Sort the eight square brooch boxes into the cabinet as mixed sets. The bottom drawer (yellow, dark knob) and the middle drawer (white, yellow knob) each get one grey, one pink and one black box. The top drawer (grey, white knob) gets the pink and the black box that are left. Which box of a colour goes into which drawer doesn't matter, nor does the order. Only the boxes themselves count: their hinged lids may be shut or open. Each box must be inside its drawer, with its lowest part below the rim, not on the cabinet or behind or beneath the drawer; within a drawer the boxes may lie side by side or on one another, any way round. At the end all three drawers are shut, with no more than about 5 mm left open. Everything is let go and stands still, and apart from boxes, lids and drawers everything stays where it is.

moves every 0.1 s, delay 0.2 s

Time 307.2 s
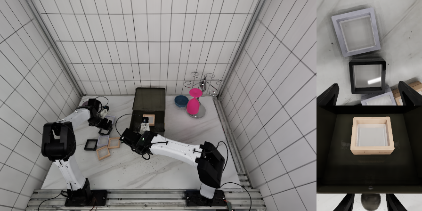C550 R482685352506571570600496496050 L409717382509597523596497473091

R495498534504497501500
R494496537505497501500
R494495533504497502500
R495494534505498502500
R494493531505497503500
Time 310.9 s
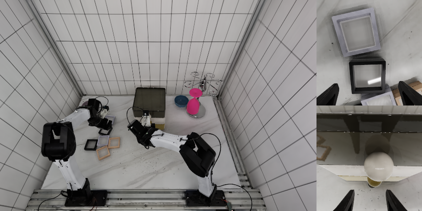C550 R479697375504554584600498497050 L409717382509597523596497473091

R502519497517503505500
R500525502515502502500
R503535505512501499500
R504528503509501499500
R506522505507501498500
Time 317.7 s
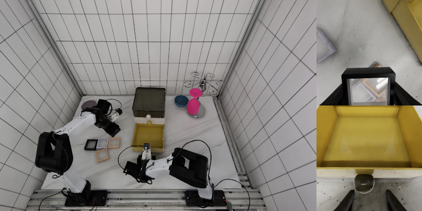C550 R483721337508562578600495494050 L432704368518596522577500436069

R500479472511504498500 L538489476501520497490
R498481471513504498500 L537488477500520498490
R498483472514504497500 L536489479500520498490
R496486474515503496500 L536489480499520498490
R492492474515502494500 L539486485500522499490
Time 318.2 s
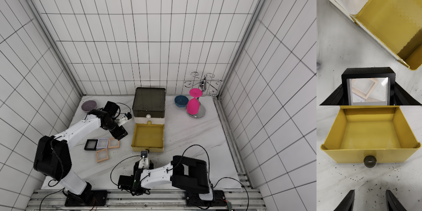C550 R478713324507555583600500492050 L445702361524596518560500420069

R489495476515501494500 L542484490500524499490
R491497483514501494500 L536487493499521500490
R495501490510500495500 L537494496497522502490
R497503497507499494500 L539497498497523503490
R499504501506499494500 L533497499497520502490
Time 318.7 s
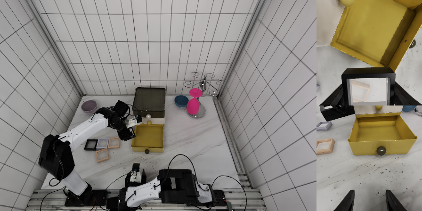C550 R470710312505545589600502493050 L458697358527596513538502408069

R499505503505499494500 L533502501499519502490
R502506504505500494500 L530506502499517501490
R503506504504499494500 L532508505500517501490
R503506504504499494500 L527514502500513500490
R503506504504499494500 L520516500499510500490
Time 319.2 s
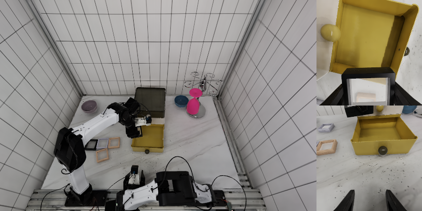C550 R469710311505544590600502493050 L470698362526596508517503402069

R503506503504499494500 L514515500499507499490
R503504503503500495500 L512515501499505499490
R502500502502500497500 L512514500500504499490
R500498501 L512513498499504499490
R499498500 L509514496498504499490
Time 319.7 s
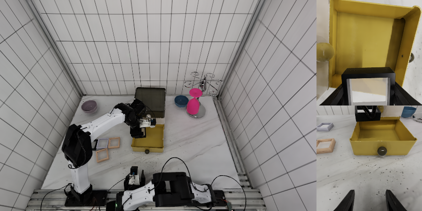C550 R470712312507540591600497494050 L473702363526596507511504401069

L506515495497503500490
L504515493496502500490
L504513493496502500490
L505511494497502500490
L506509495497502500490
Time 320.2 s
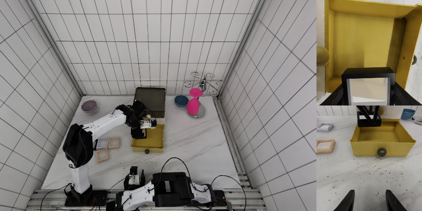C550 R470711312507539592600496494050 L473705362525597506510503401069

L506508496498502500490
L506507496498502500490
L506507496498502499490
L505506496
L504504497
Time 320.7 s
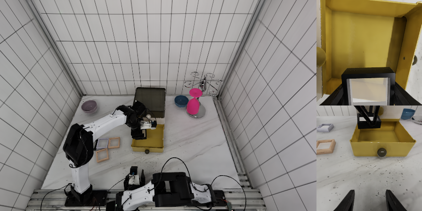C550 R470711312507539592600497494050 L474706362525597505509503400069

L502501498
L502500498
hold
hold
hold
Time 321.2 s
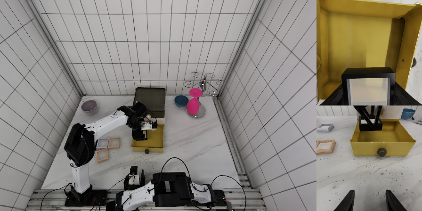C550 R470711312507539592600497494050 L475707361526597504508502400069

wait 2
L501502504502501498490
L503505509504502496490
L503514510504502496490
L502520511505501497490
L501527509504500498490
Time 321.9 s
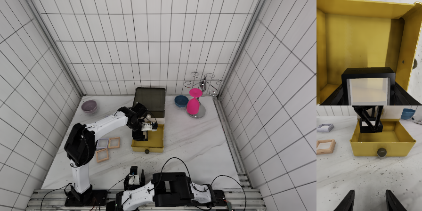C550 R470711312507539592600497494050 L475709361528596504506502400069

L499531509503499499490
L497529508
L496525508502499499490
L496516508
L496510508501499500490
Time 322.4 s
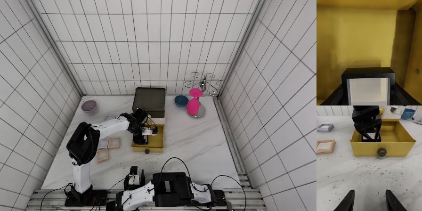C550 R470711312507539592600497494050 L475721360528596504505503400069

L497504506
L497501505
L497500505501498500514
L497500505501498500509
L497500505501498500505
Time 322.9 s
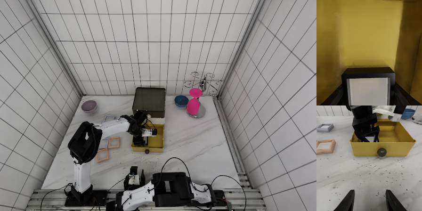C550 R470711312507539592600497494050 L475724361528596504505503400071

L496500504
L496500503
L497501502
L498500501
hold
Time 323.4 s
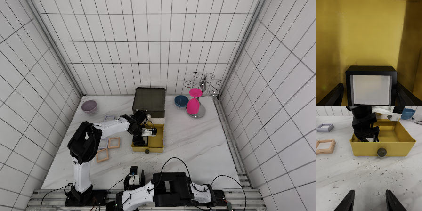C550 R470711312507539592600497494050 L474724362528596505506504400077

hold
L498497498499500502500
L496494494497500502500
L495480491496500502500
L494466490495501502500
L486447494496501499515
L478432497498502496515
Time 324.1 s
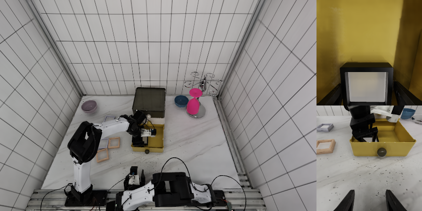C550 R470711312507540592600497494050 L472723359525597501505499400077

L467437498500501496509
L462450497500502497500
L461465493499503499500
L461482492499503502500
L459491492499503504500
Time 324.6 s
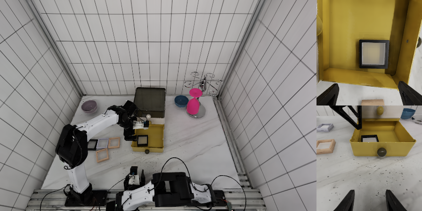C550 R470711312507540592600497494050 L460705362527596503509500400091

L458497492500502506500
L457503493501502508500
L457507493501502510500
L459509494502502510500
L472503498503502507500
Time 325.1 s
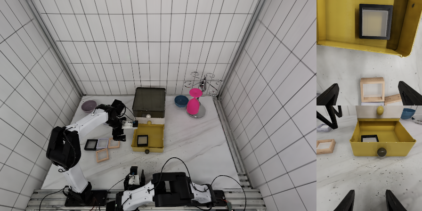C550 R470711312507540592600497494050 L443707361520598501511499401091

L478504498503502506500
L482504500503502504500
L482506498502502504500
L483505499502501504500
L487503499502501503500
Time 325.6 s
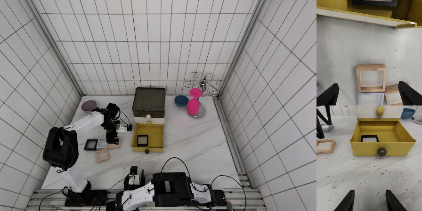C550 R470711312507540592600497494050 L433713359512599500512498401091

L490502500502502502500
L493500500502502502500
L494499499501501501500
L495500496
L495501494499500501500
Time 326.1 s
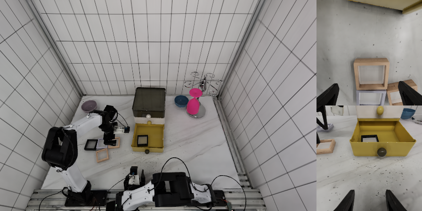C550 R470711312507540592600497494050 L429716359509600500512499401091

L495502494
L497499496
L497498497
L498496498
L499495499
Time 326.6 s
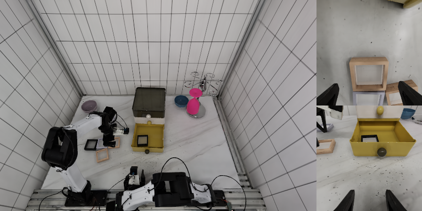C550 R470711312507540592600497494050 L428718357509600499514497401091

L499495499
L499494499
L499495499
L499495499
L499496498
L499498498
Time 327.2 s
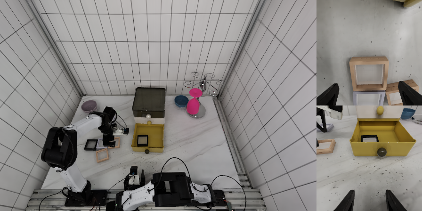C550 R470711312507540592600497494050 L428717358509600500513499401091

hold
hold
hold
hold
hold
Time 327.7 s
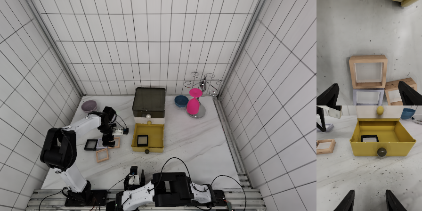C550 R470711312507540592600497494050 L427717357509600499512498401091

L501507504
L502514507502500499500
L502523507
L501531505
L501533503
L501530503500500500500
L502525504
L502522504
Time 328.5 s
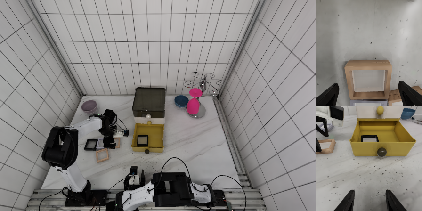C550 R470711312507540592600497494050 L427724357509600500513499401091

L502520502499500500500
L501519501
L501516500498500501466
L501514499498500501466
L500512499498500501482
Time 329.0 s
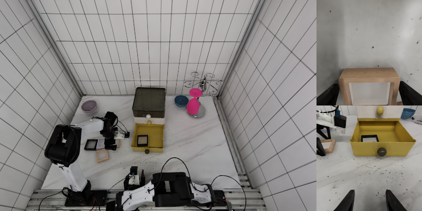C550 R470711312507540592600497494050 L427728357509600500513499401076

L501512500499500500490
L504497492496499500490
L506482485493499499490
L519464482495499496490
L531448483498498493490
L546444483501499489490
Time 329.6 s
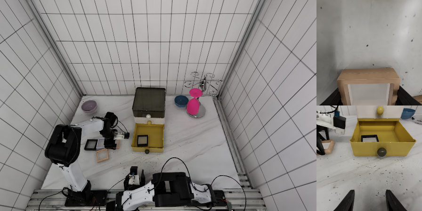C550 R470711312507540592600497494050 L427726354508600496513495401069

L553449481500499488490
L551463482498499490490
L548472485497499493490
L543478490498498495490
L544481496499499497490
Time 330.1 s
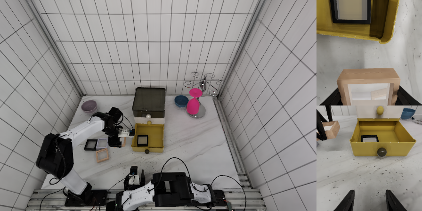C550 R470711312507540592600497494050 L444707349518598500508498400069

L546485501499499499490
L545490504499500501490
L544498506498500504490
L542502507497500506490
L541502509498500507490
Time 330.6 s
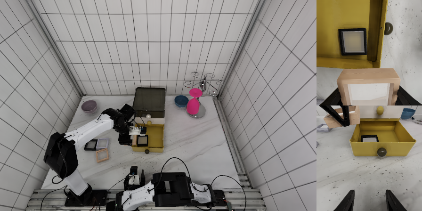C550 R470712312507540592600497494050 L461700350519598501504500400069

L541505510499501507490
L541507510499501506490
L540509509499501506490
L529510506499500505490
L524513504499499504490
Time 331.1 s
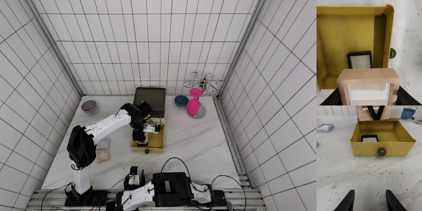C550 R470712312507540592600497494050 L479699355513599500499500400069

L520514503499499504490
L522515505500499503490
L521516504
L518515503500500502490
L515513503
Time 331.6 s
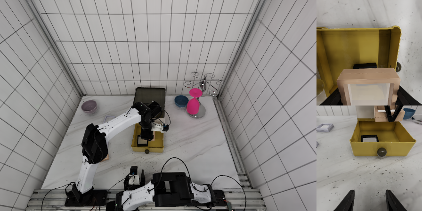C550 R470712312507540592600497494050 L486702357510599501497501400069

L515512503
L512511502
L513512501
L513513501500500501490
L514514501
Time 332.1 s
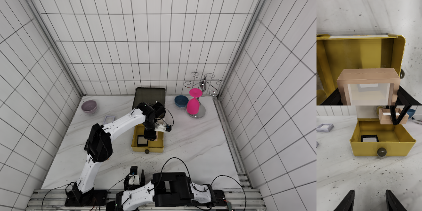C550 R470712312507540592600497494050 L489703358510600501496501400069

L512513501
L510511501
L508509501
L507508500
L507509500
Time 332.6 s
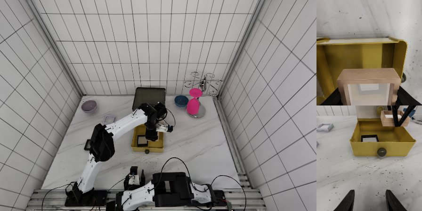C550 R470712312507540592600497494050 L491705359509600501495502400069

L506508500
L504505500
L503501501
L501499501
hold
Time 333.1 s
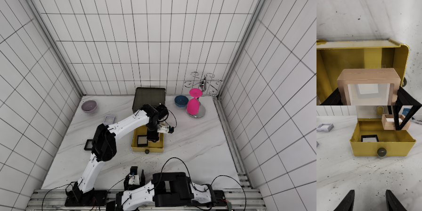C550 R470712312507540592600497494050 L492707358508600500496500400069

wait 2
R504502498497500500500 L502506502501501499490
R508505495494501501500 L504513504501502498490
R522506490488501501500 L505522504
R534504485484501501500 L505528503
R530498485485501502500 L504524503
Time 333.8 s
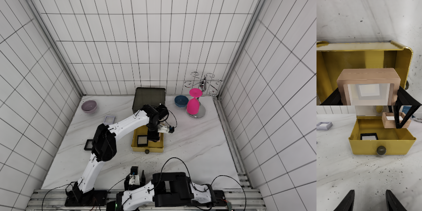C550 R473714312509543590600495493050 L493709359510600502496502400069

R528493484485500504500 L504529502499502501490
R532495485485500503500 L504532501
R531496489489499501500 L503534499498502502490
R520494492493499502500 L501534497497502503490
R507495495496499502500 L500525497498502503490
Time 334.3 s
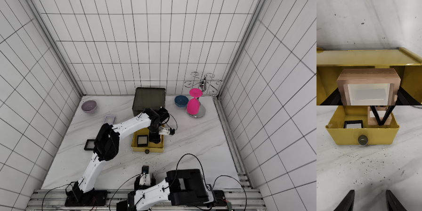C550 R487713307509557581600495492050 L495719360509600501496502400069

R504497497 L499517497498502502490
R503497498 L497510497
R503497498 L497507497
R503496498 L497507497498501502514
R503496498 L497507496498501502509
